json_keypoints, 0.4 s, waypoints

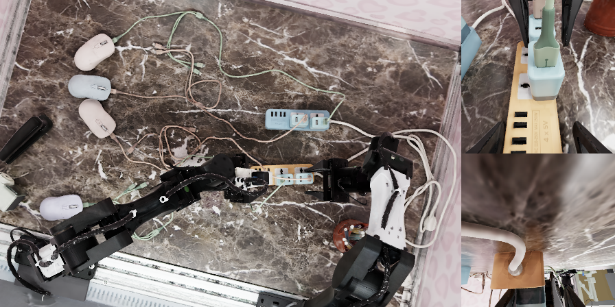R 332 -257 46, -21 67 -72, -97 -25 6, 51. L 313 -139 29, 21 -81 -54, -97 -25 0, 73. Camera 305 -52 1169, 4 0 -100, 24 -97 1
{"right": {"points": [358.0, -336.7, 131.8, 366.5, -248.1, 44.0, 298.4, -265.7, 47.9]}, "left": {"points": [287.7, -41.2, 94.0, 268.0, -150.4, 29.0, 357.7, -127.1, 28.9]}}

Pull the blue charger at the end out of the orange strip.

{"right": {"points": [360.5, -328.5, 136.6, 372.5, -241.5, 47.7, 305.1, -259.8, 48.1]}, "left": {"points": [291.8, -48.9, 89.5, 275.5, -158.6, 24.5, 363.8, -133.2, 24.5]}}
